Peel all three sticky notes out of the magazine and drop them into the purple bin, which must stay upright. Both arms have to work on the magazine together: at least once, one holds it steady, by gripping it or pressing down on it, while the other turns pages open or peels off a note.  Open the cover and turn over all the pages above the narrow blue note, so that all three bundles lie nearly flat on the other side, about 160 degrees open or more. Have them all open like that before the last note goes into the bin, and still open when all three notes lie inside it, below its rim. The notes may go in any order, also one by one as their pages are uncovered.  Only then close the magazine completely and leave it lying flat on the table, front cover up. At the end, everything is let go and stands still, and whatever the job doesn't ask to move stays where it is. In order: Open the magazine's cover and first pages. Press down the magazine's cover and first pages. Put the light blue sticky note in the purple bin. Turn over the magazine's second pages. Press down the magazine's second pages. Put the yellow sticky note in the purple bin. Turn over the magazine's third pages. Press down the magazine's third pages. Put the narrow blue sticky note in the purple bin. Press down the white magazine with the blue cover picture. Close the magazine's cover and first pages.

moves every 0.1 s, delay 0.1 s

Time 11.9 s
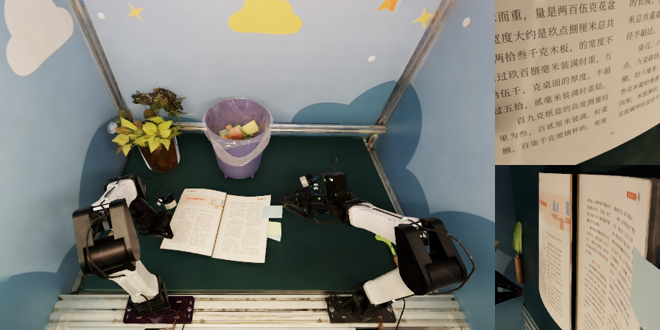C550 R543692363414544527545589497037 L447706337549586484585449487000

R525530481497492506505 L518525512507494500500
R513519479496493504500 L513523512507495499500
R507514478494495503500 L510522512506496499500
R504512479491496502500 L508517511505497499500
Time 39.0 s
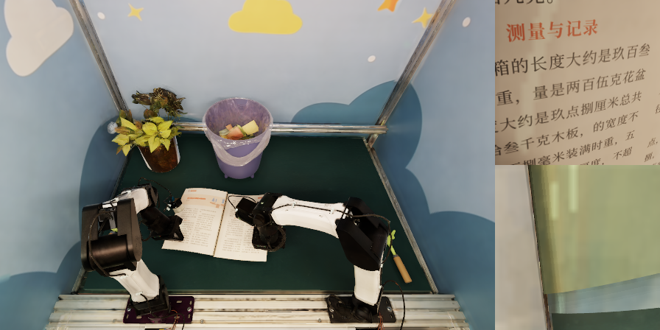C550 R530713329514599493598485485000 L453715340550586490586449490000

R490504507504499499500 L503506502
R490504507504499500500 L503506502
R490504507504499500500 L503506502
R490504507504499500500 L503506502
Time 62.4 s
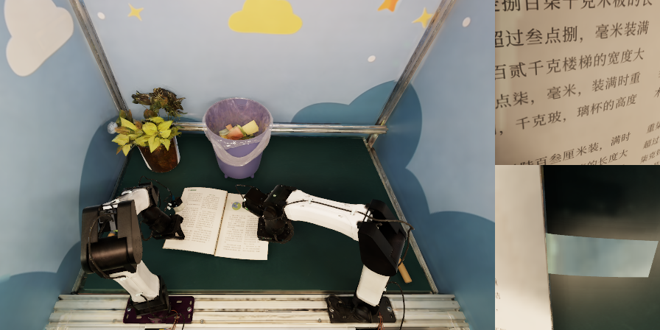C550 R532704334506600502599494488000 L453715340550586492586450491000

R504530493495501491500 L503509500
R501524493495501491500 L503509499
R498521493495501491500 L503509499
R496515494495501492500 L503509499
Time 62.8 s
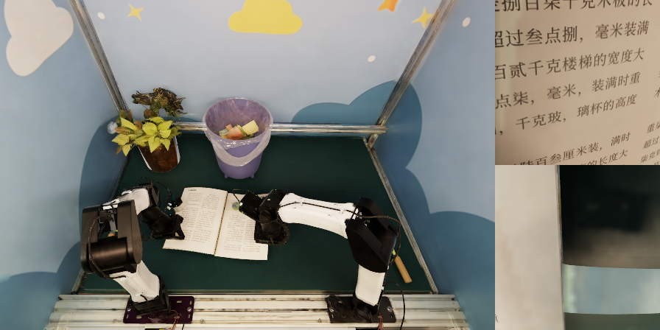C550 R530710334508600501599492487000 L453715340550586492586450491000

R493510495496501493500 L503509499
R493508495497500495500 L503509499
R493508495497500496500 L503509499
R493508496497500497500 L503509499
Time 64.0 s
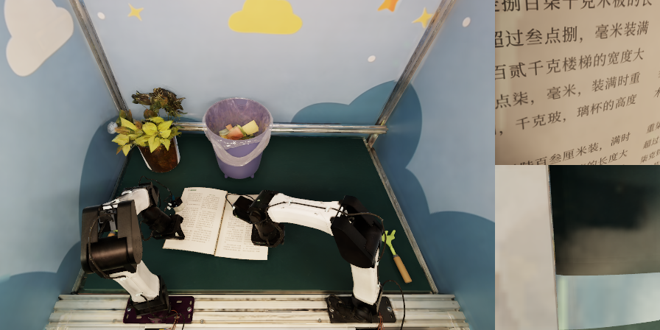C550 R530712333518598498597482487000 L453715340550586492586450491000

R492505498499500503500 L503509499
R492504498499500503500 L503509499
R492504498499500503500 L503509500
R492504498499500503500 L503509499
R492504498499500503500 L503509499
R492504498499499503500 L503509499
R492504498499499503500 L503509499
R492504498499500503500 L503509499
R492502498499500503500 L503509499
R491499498499499503500 L503509499
R489494499499499503500 L503509499
R488489499499500503500 L503509499
R486483499499500504500 L503509499
R483477499500499506500 L503509499
R481474500500499507500 L503509499
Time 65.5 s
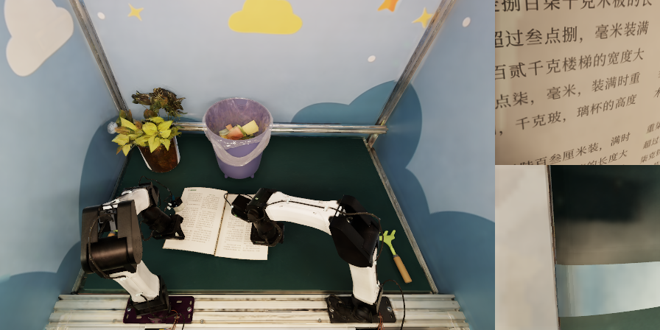C550 R530710333520598497597479487000 L453715340550586492586450491000

R479472500501499509500 L503509499
R475469501501500513500 L503509499
R471467502501500516500 L503509499
R469468502502500519500 L503509499
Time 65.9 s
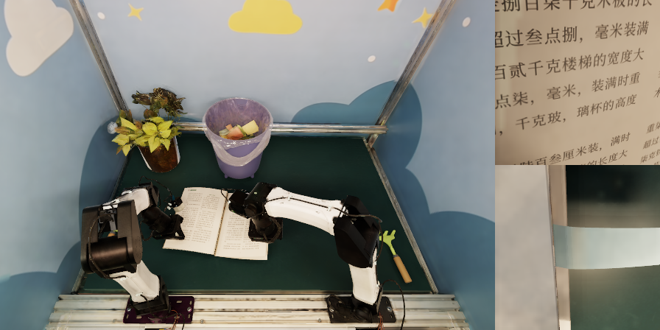C550 R528703333519598497597480487000 L453715340550586492586450491000

R467468502502500522500 L503509499
R470475502503499520500 L503509499
R473481502502499518500 L503509499
R476488502501499514500 L503509499
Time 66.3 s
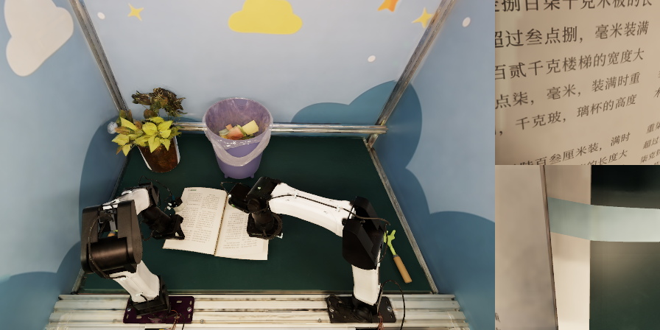C550 R525697334512599498598488486000 L453715340550586492586450491000

R478491502501499513500 L503509499
R479492501501499512500 L503509499
R479492501501499512500 L503509499
R479492501501499512500 L503509499
R479492501501499512500 L503509499
R479492501501499512500 L503509499
R479492502501499512500 L503509499
R479492502501499512500 L503509499
R479492501501499512500 L503509499
R479492501501499512500 L503509499
R479492502501499512500 L503509499
R500500500500500500500 L503509499
L503509499
L503509499
L503509499
R494496500501500505500 L503509499
R489492501501500510500 L503509499
R477483502502500520500 L503509499
R466475503503500530500 L503509499
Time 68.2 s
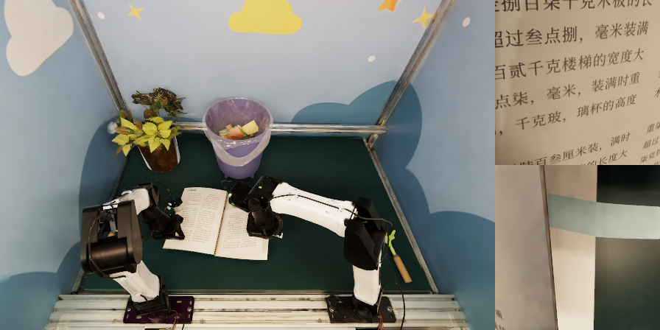C550 R524696334510599499599490486000 L453715340550586492586450491000

R455470504504501538500 L503509499
R447469505504500540500 L503509499
R447475507503501534500 L503509499
R460480506502503524500 L503509499
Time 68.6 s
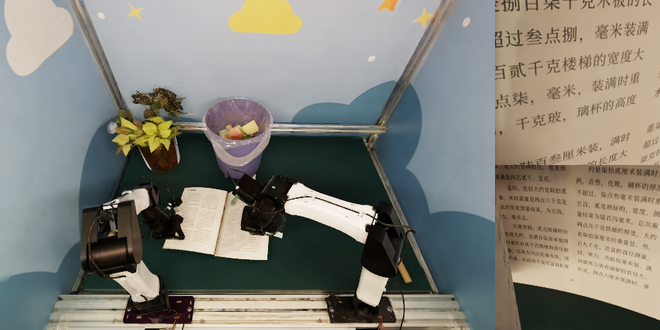C550 R510689335475597503596525487000 L453715340550586492586450491000

R468483505502504518500 L503509499
R472485505502505514500 L503509499
R474490507502506511500 L503509499
R474494508502507510500 L503509499
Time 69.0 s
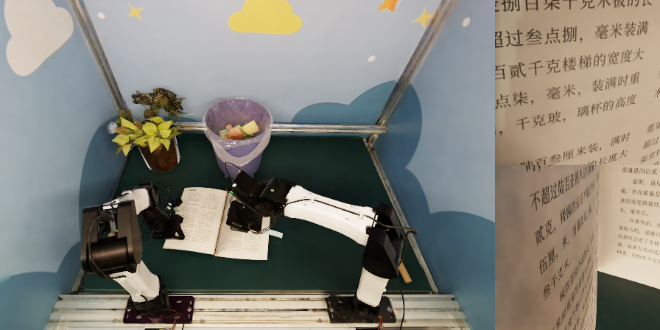C550 R496684335453588506587547486000 L453715340550586492586450491000

R473499511502508508500 L501506500
R472501512502508508500 L500504500
R472502513503508507500 L492492501
R473503514503508506500 L485480503500500500500
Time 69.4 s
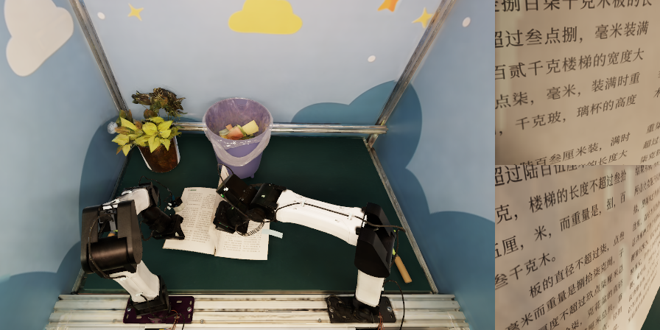C550 R482684336443581508580558483000 L453715341550586492586450491000

R472506515503508505500 L475470505
R470509517504509505500 L469464503
R471513518504509504500 L465462496498503501500
R473515518504510503500 L463463492496504500500
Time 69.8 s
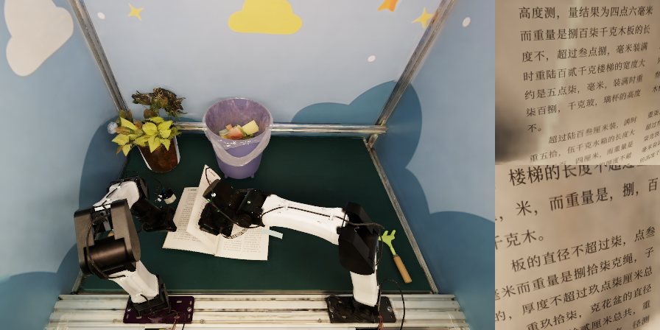C550 R471687336437577509575564481000 L445706346549587498586451491000

R478513519504510502500 L468469489494505500500
R482511519505510501500 L475476487494505499500
R496504519505508500514 L489485484494506498500
R507499518504507499506 L497491485494505498500
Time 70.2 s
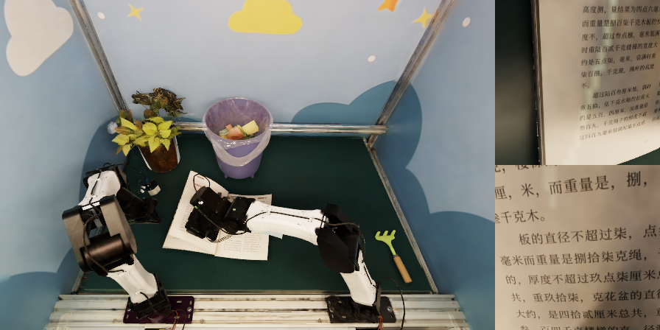C550 R461692337434574512571567479001 L434698347549587498587451491000

R536489517504505500506 L501494487495504499500
R561482517505504501500 L501495491496503499500
R591470515505502504509 L500495493497502500500
R602450519507501509507 L500495494497502500500
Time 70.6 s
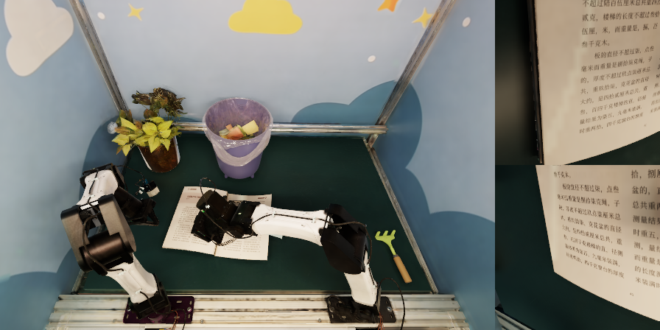C550 R473694336434574512571567477010 L434697345550587495586450490000

R600446518509499513510 L500496495
R595456513509497513507 L500498496
R585481506508495510508 L500500497
R578502501506494508505
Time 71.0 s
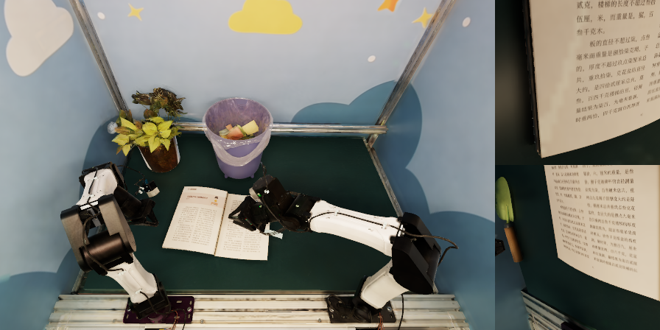C550 R504679342423562518559579481021 L434696344550587492586450490000

R573519497506494508507 L507505499
R571526496506494509505 L515509499
R566530495508494510507 L529519497
R561531496509494512505 L540526497
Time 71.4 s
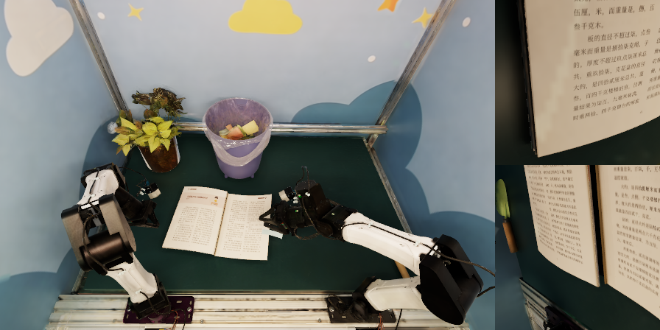C550 R527688342418555517552583482030 L437699342550586488585449490000

R553531494510493512507 L543526500504498501500
R549531493511493512505 L540524506507496501500
R538525493511493510508 L530523510508494501500
R530523493510494509505 L523522512508494500500
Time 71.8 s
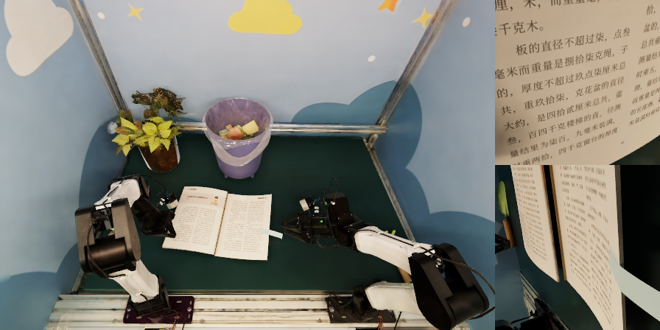C550 R544700342412545519543589487039 L450708338548586485586450489000

R519514493508494506505 L515521513507494499500
R512507493507496504500 L512520512507495499500
R507502494505497502500 L509517511506496499500
R506502493503499501500 L507515508504497499500
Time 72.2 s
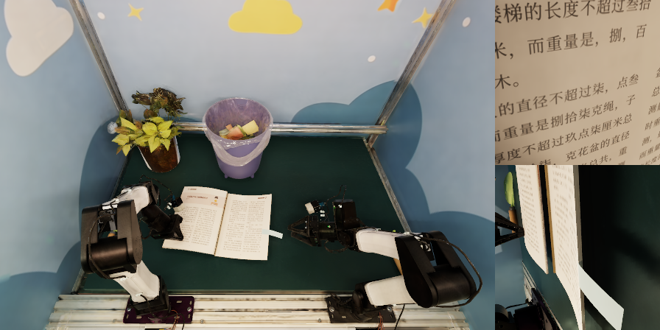C550 R547703342409539517538592494043 L453713339548587488587451490000

R507505493 L507511507504498498500
R507506493 L507510506504498498500
R508507493 L507510506504499498500
R506506494 L507509506503499498500
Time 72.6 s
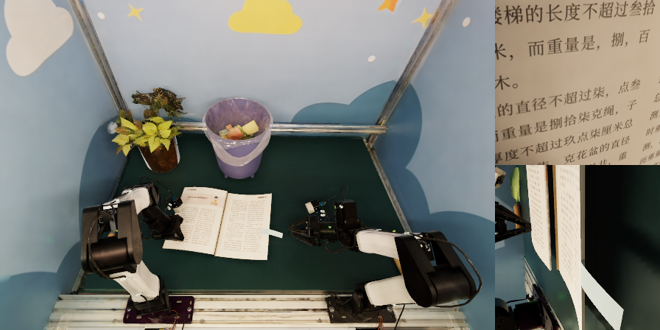C550 R547703342409537517537593497043 L453714339548587489587451491000

R503503496 L506509506504499498500
R501500497 L506509506504499498500
R501500498 L506509506504499498500
L506509506503499498500
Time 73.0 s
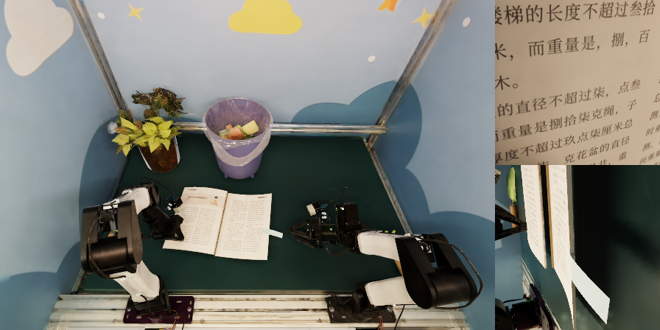C550 R548703341409538517538593496043 L453714339548587489587451491000

L507509506503499498500
L507509506504499498500
L506509506504499498500
L506509506504499498500
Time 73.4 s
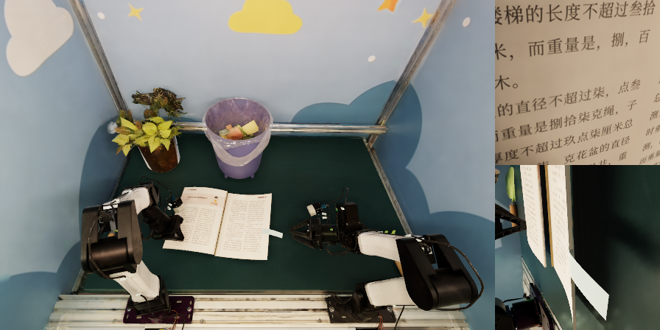C550 R549703340409538517538593495043 L453714339548587489587451491000

L506509506503499498500
R495502503 L506509506503499498500
R489504504 L506509506504499498500
R481507506500500499500 L506509506504499498500
R476509508 L506509506503499498500
R476508512501502498500 L506509506503499498500
R477506515502504499500 L506509506504499498500
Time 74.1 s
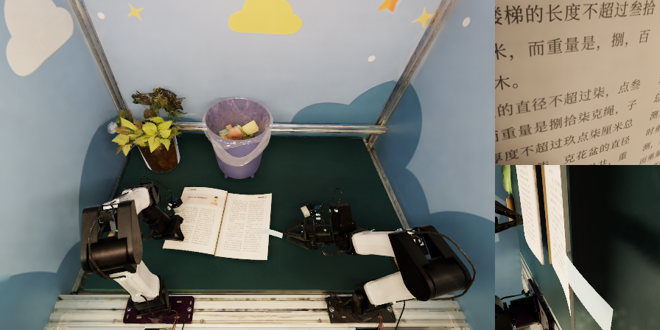C550 R543706339409539513538592494043 L453714339548587489587451491000

R478503516503504499500 L506509506503499498500
R478502517504504500500 L507509506503499498500
R481499517504504500495 L506509506504499498500
R483497517504505501495 L506509506504499498500
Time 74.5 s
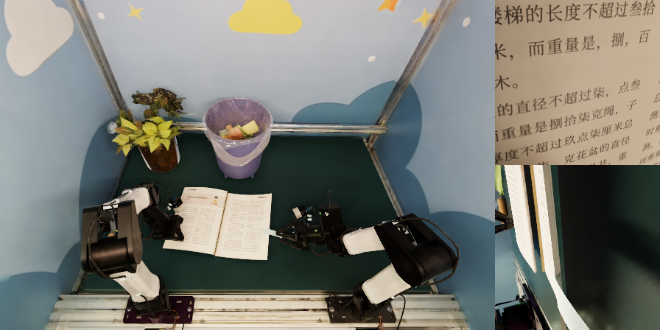C550 R536710340409541512540591493042 L453714339548587489587451491000

R487493517505504501476 L506509506503499498500
R490493515505504501479 L506509506503499498500
R493493514504503501471 L506509506504499498500
R493494512504503500481 L506509506504499498500
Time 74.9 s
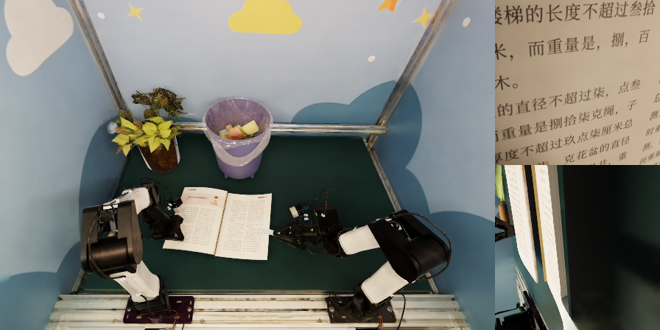C550 R534709341409539514539592494012 L453714339548587489587451491000

R495496511502502500495 L506509506503499499500
R496499509501503499500 L506509506503499499500
R496498509501503499500 L506509506503499499500
R496497510501503498500 L506509506503499499500
R494492510501503498500 L506509506504499499500
R493486510502503499500 L506509506504499499500
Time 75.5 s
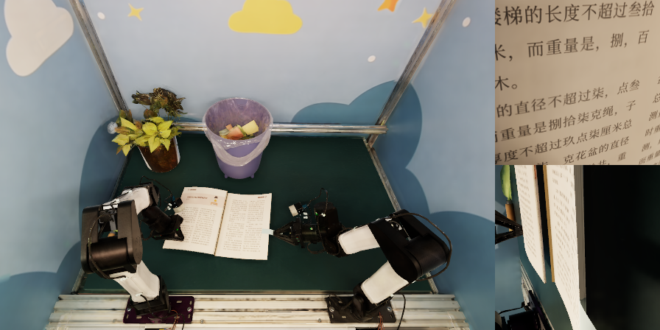C550 R534708342409538514538592494000 L453714339548587489587451492000

R494479510502503499500 L506509506504499499500
R496473510503503500500 L506509506504499499500
R503465508503502500500 L506509506504500499500
R511463504 L506509506504500499500
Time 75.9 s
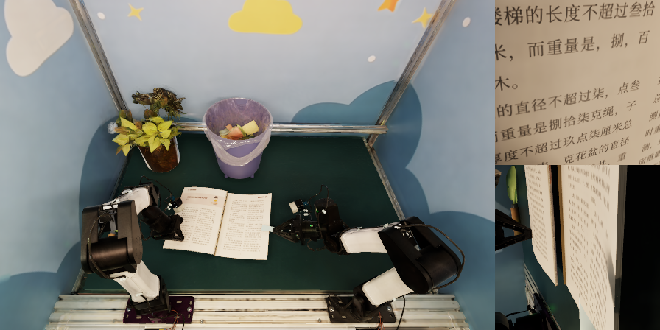C550 R533701343409538516538592496000 L453714339548587489587451492000

R514467502 L506509506504500499500
R514472500 L506509506504500499500
R507486497497499498500 L506509506504499499500
R502494497497499498500 L506509506504499499500
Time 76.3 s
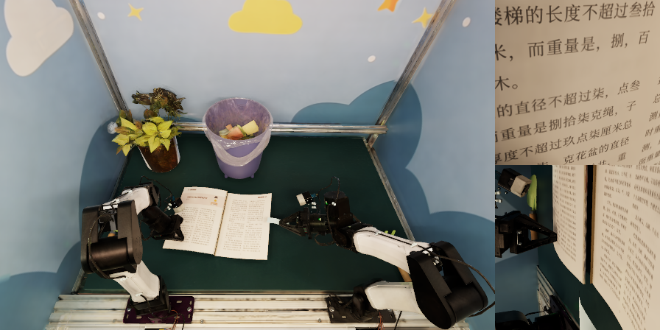C550 R538691344409538519538592496000 L453714339548587489587451492000

R499497498 L506509506504500499500
R498495501 L506509506504500499500
R497492504 L506509506504500499500
R497491505503499501500 L506509506504500499500
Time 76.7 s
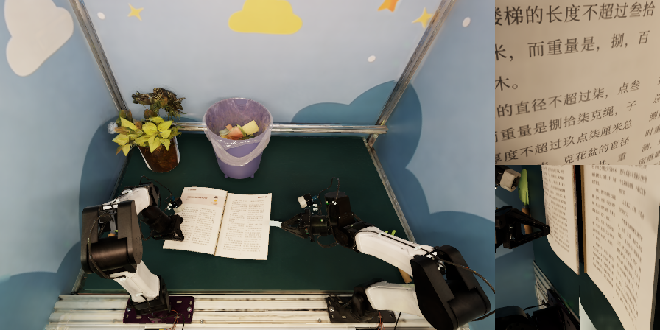C550 R538693342410541517540591492000 L453714339548587489587451492000

R497491505503499501500 L506509506504500499500
R498494503 L506509506504499499500
R499497501 L506509506504499499500
L506509506504500499500
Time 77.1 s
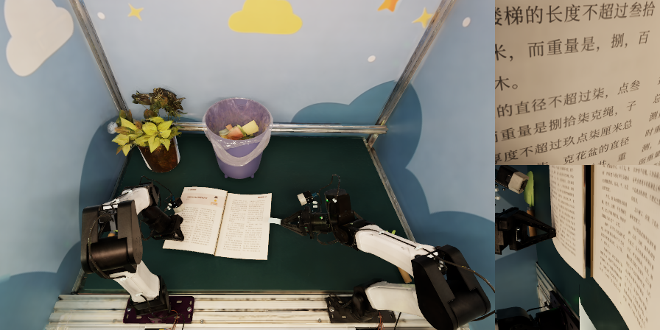C550 R538690343410539517539592495000 L453714339548587489587451492000

L506509506504500499500
L506509506504500499500
L506509506504500499500
R500493503504501498500 L506509506504500499500
R500486506508502496500 L506509506504499499500
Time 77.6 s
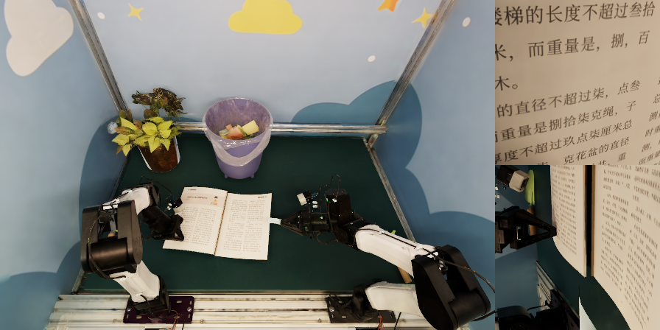C550 R538690343410539517539592495000 L453714339548587489587451492000

R501469514518504492500 L506509506504499499500
R502458520525505487500 L506509506504500499500
R502448527532507482500 L506509506504500499500
R503447532535509479500 L506509506504500499500
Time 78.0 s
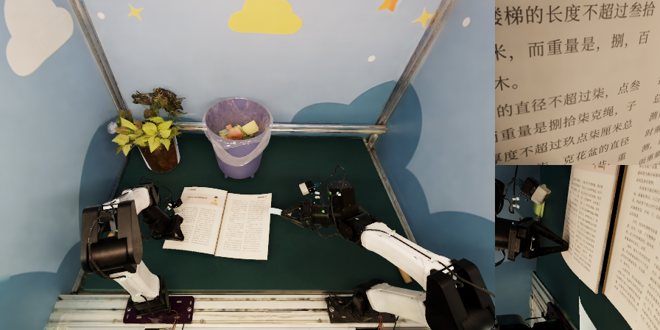C550 R537674348412539528545588517000 L453714339548587489587451492000

R504453536535511476500 L506509506504500499500
R505459539535512476500 L506509506504500499500
R504463543535513475500 L506509506504499499500
R501465547536513475500 L506509506504499499500
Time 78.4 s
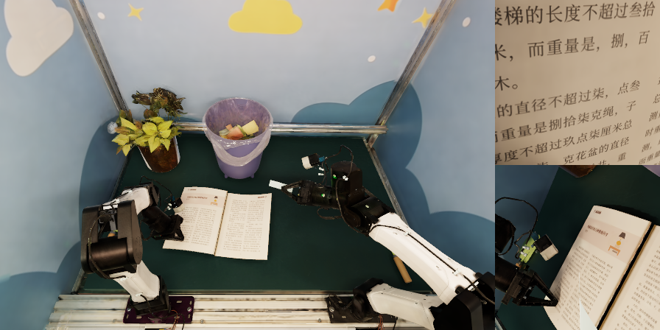C550 R535653358422538549560566545000 L453714339548587489587451492000

R499466552538514475500 L506509506504500499500
R498462555540514475500 L506509506504500499500
R495460558540513477500 L506509506504500499500
R492455560540512480500 L506509506504500499500
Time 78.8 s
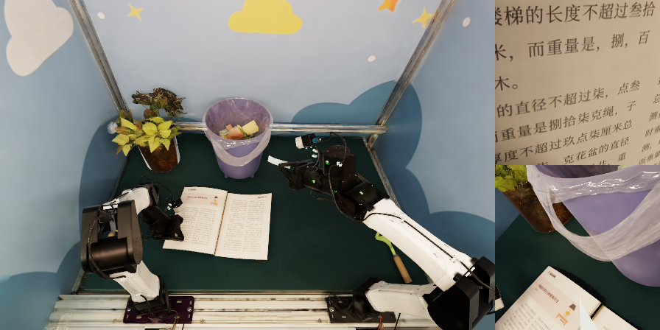C550 R532644370433535565574535557000 L453714339548587489587451492000

R488460560533510484500 L506509506504500499500
R485466559527509487500 L506509506504500499500
R477478561517507490500 L506509506504499499500
R470489563509506492500 L506509506504499499500
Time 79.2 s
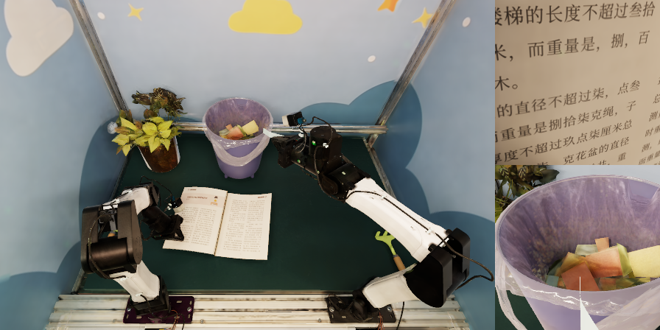C550 R526633387441524577580505559000 L453714339548587489587451492000

R464503564501505494500 L506509506504500499500
R462516563494504494500 L506509506504500499500
R465528556489504494500 L506509506504500499500
R468534549487504494500 L506509506504500499500
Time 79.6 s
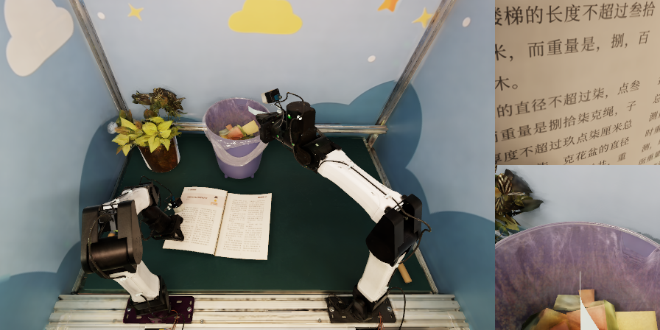C550 R514630408444524579581498558000 L453714339548587489587451492000

R478534534487504494500 L506509506504500499500
R486531522488504495500 L506509506504500499500
R495527510491504496500 L506509506504499499500
R499521505493504498500 L506509506504500499500
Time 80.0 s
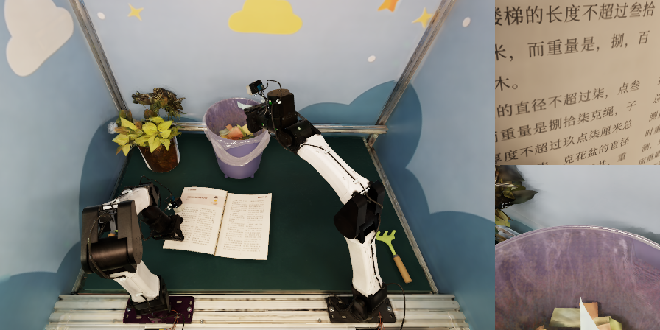C550 R506635419445533577581499559000 L453714339548587489587451492000

R500518504495504499500 L506509506504500499500
R499515504496504500500 L506509506504500499500
R499513505497504500500 L506509506504500499500
R499512505498504500500 L506509506504499499500
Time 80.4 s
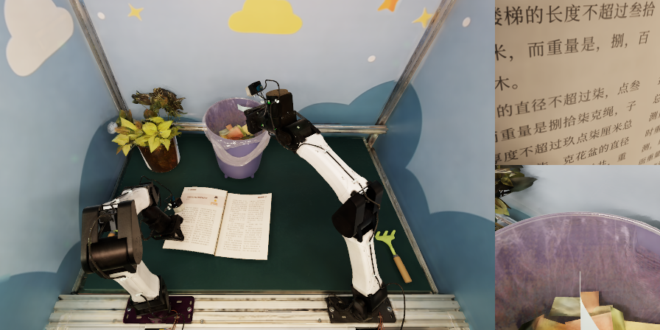C550 R506636419446535576581499558000 L453714339548587489587451492000

R499511505498503500500 L506509506504499499500
R499510505 L506509506504500499500
R499507504 L506509506504500499500
R500502502 L506509506504500499500
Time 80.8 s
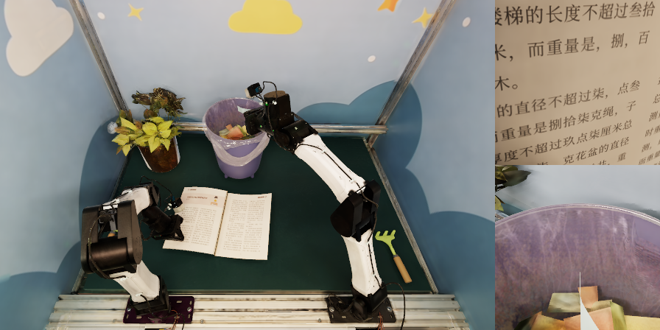C550 R506640420448538577583500556000 L453714339548587489587451492000

R500497500 L506509506504500499500
R500496500 L506509506504500499500
R500496499 L506509506504500499500
R500496499 L506509506504499499500
R500496499 L506509506504499499500
R500496499 L506509506504500499500
R500496499 L506509506504500499500
R500496499 L506509506504500499500
R500497499 L506509506504500499500
R500497499 L506509506504500499500
R500498499 L506509506504500499500
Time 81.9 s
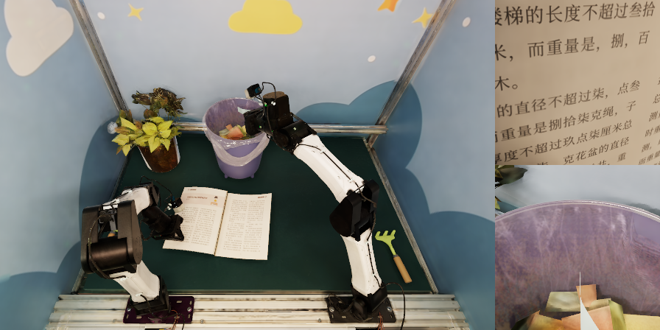C550 R506640420448537577583501556000 L453714339548587489587451492000

L506509506504500499500
L506509506504499499500
R500499499500500500530 L506509506504499499500
R500499499500500500530 L506509506504500499500
R500499499500500500520 L506509506504500499500
L506509506504500499500
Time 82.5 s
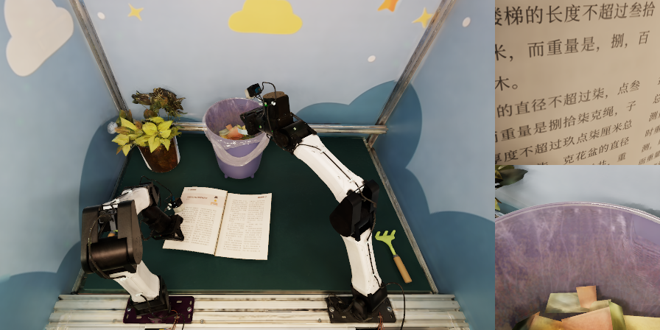C550 R506640421448537577583501556029 L453714339548587489587451492000

L506509506504500499500
L506509506504500499500
L506509506504500499500
L506509506504500499500
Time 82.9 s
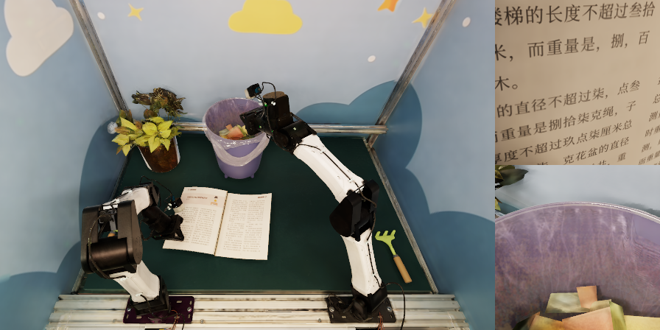C550 R506640420448537577583501556030 L453714339548587489587451492000

L506509506504500499500
R504497495 L506509506504499499500
R508495490 L506509506504499499500
R520489474500500499496 L506509506504500499500
R531478461 L506509506504500499500
R541470447502500501495 L506509506504500499500
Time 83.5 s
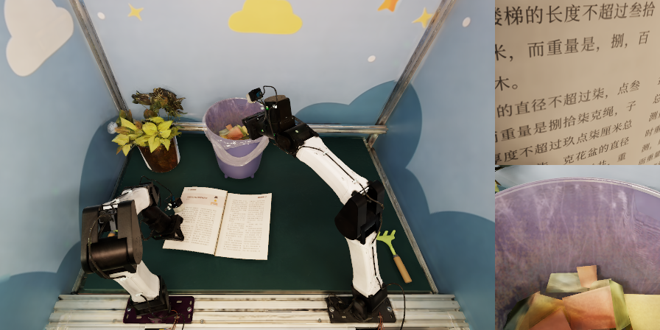C550 R511643414449543575583501556027 L453714339548587489587451492000

R546464441504500502500 L506509506504500499500
R544476442504500502495 L506509506504500499500
R540492445502500501500 L506509506504500499500
R527518455496502502492 L506509506504500499500
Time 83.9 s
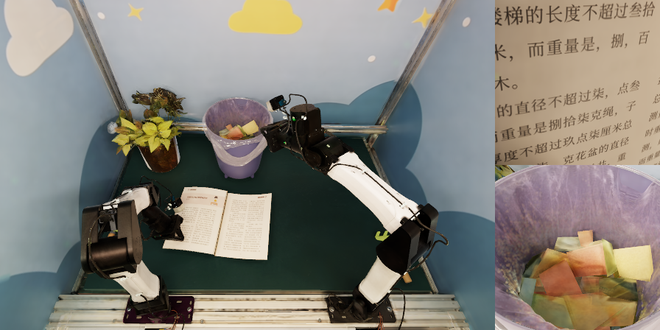C550 R523633394448539576583500556022 L453714339548587489587451492000

R516537464490504503494 L506509506504500499500
R505557470477510510491 L506509506504500499500
R499568472466515515494 L506509506504500499500
R497574473457521520493 L502504507504497497500
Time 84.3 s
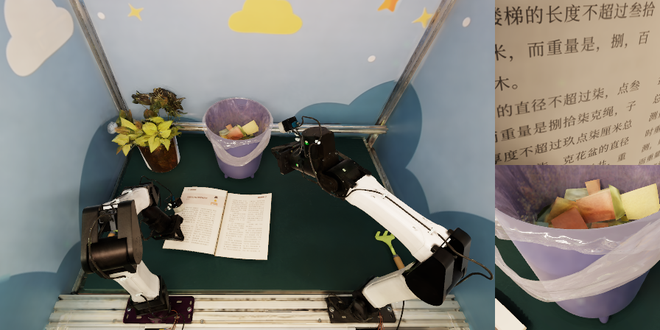C550 R529644380449546572584511553012 L453714339548587489587451492000

R499578472451525522500 L498498508504495496500
R500580472451525521494 L489487512505489493500
R500582471452523520500 L482477516506485491500
R498584471453521519500 L477474522507481490500
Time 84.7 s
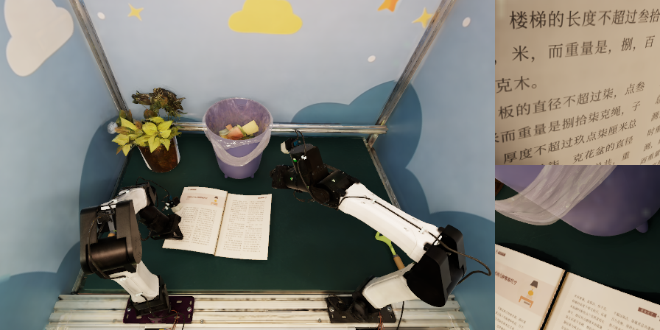C550 R528667371451565558586548518000 L450712341552585495585447499000

R497583471454520518500 L479473524508481487500
R495576474458518518500 L481477528508476483500
R494569478463517517500 L481481534508471480500
R495560484472513514500 L480487541507466477500
